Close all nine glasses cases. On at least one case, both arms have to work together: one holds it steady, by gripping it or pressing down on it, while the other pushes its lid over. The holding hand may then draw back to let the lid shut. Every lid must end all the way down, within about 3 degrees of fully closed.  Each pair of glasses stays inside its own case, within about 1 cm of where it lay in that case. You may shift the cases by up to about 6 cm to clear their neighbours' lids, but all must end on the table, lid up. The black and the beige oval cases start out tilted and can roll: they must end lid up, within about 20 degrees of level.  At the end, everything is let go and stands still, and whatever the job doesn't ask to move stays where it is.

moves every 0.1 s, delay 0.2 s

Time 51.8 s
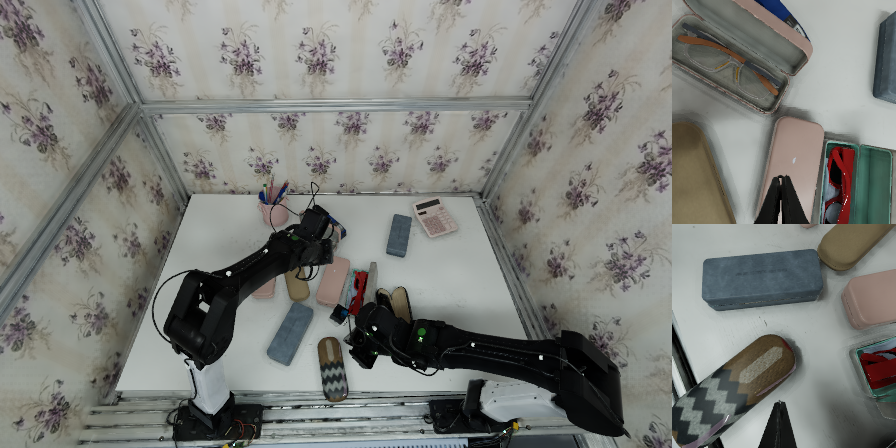C550 R509699326445578529549502587000 L492695387524583550597474497000

R516491526497506496500 L482484518506476490500
R511492520498504496500 L484486515506480492500
R514494525497505496500 L483484517506478492500
R517497526496506494500 L482483518506476491500
R513498522497505495500 L484484516506479492500
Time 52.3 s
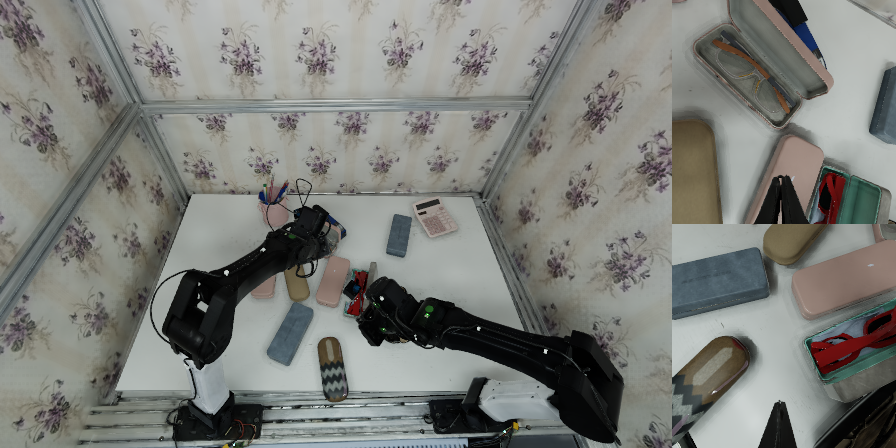C550 R516697338452582533559502581000 L489693391519580556592465519000

R514496525497506495500 L483482519506478491500
R516497527496506495500 L483480522507476490500
R513497522497504496500 L485481520507479492500
R516498526497506496500 L483483520507478492500
R515499523497505495500 L483487519506477492500
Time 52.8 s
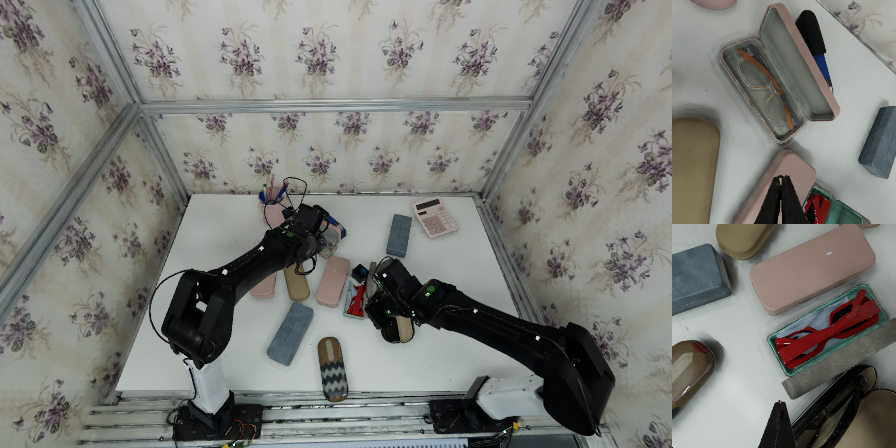C550 R523696348460585534567502574000 L485691394513578561582457537000

R511498522497504496500 L484489519505479493500
R511498522497505496500 L484490519505479493500
R510498518497504496500 L484495518503481494500
R509498517497504496500 L484499515502482495500
R508499514498503497500 L484501514501484496500
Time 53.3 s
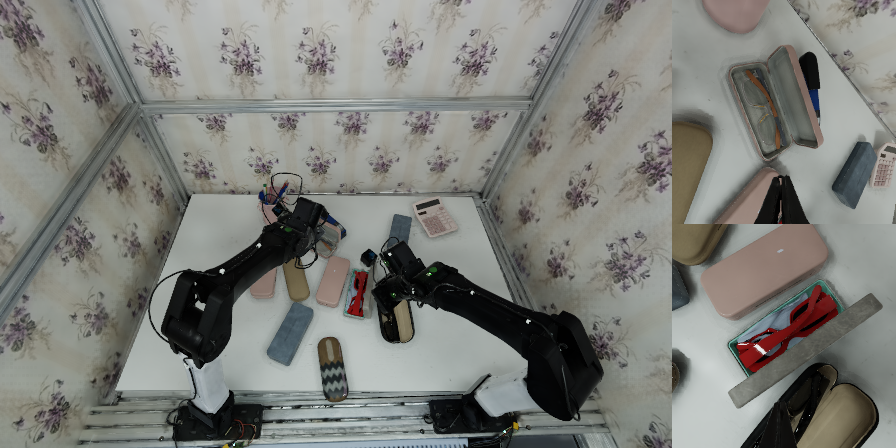C550 R529696357467588534574502568000 L482685399508574567568447550000

R505499510498502497500 L485502510501486498500
R504499509498503497500 L486502510501487498500
R503498510498503497500 L486502510501486498500
R505498511498504497500 L486502511501486498500
R506499511498505496500 L485502511501485498500
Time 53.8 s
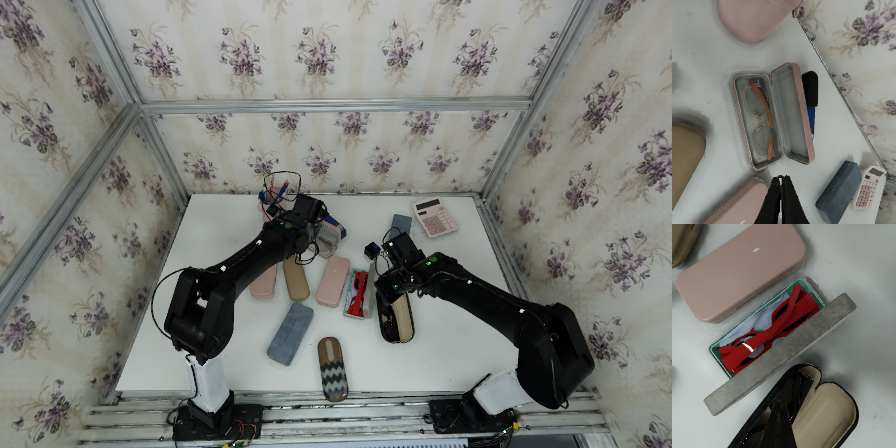C550 R532696361471590532576502564000 L480684402504573568557442558000

R506499511498506496500 L484502510501485498500
R505499508499505496500 L485503508501487499500
R504499506499504497500 L487504507501490500500
R503499505500503497500 L488504506500493501500
R502499505500503498500 L489504506500494502500
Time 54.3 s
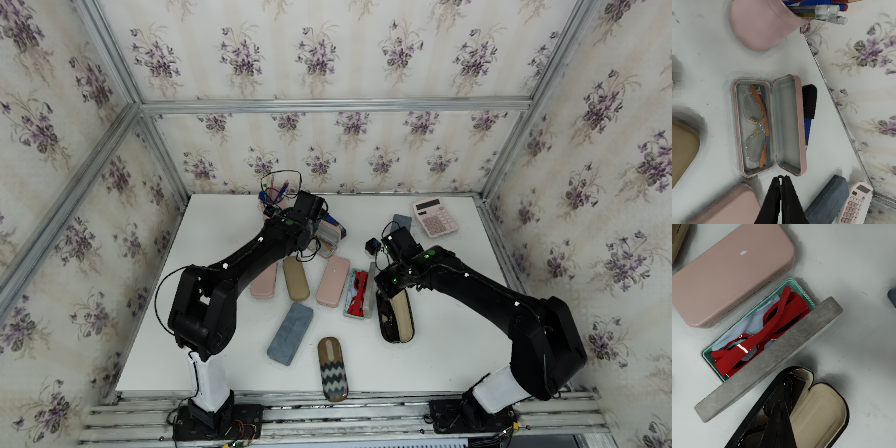C550 R533696364473591531578502562000 L479683404500572569547439564000

R501499505500502498500 L490504505500495502500
R501498505 L490505505500495502500
R501499504 L491505504500496502500
R501499502 L494503503
L497500501
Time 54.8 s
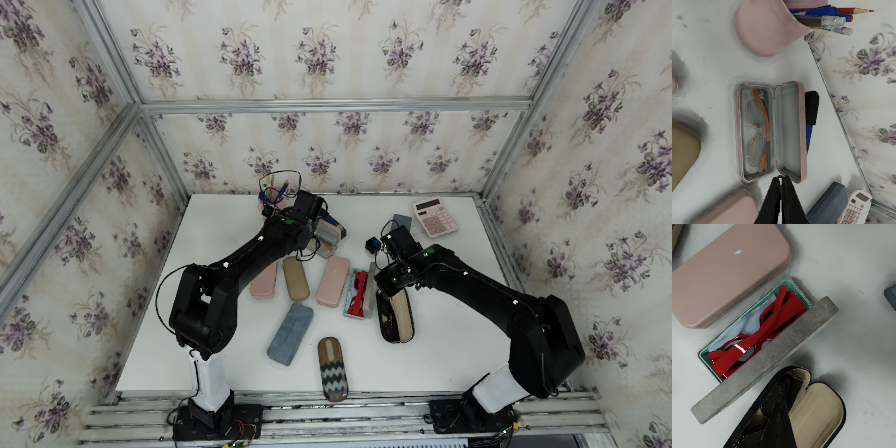C550 R533696364475592532579501561000 L477684405497572569545439566000

hold
hold
hold
hold
hold
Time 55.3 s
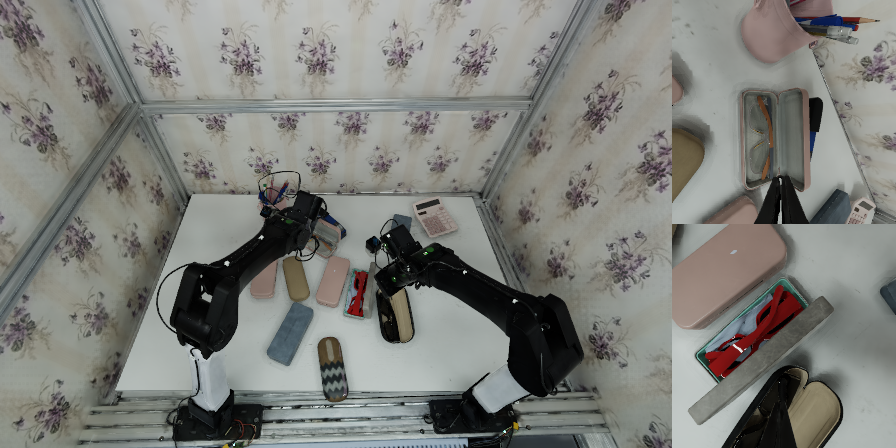C550 R534696365476592532580500560000 L476685405494572569544440567000

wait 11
R500510502
R501521504
R500528503
R501532501
R493522502
R484511505
R478505506
R473501506
